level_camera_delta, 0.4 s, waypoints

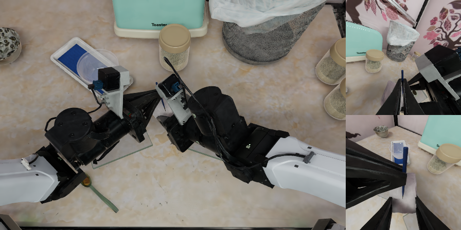R 7 576 279, -57 59 58, 71 0 70, 44. L -22 522 293, 74 4 67, 64 -37 -68, 2. Camera 695, 2 90 43, 100 -3 0

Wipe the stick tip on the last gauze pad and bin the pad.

R501500499499500500489 L498507503502500498498
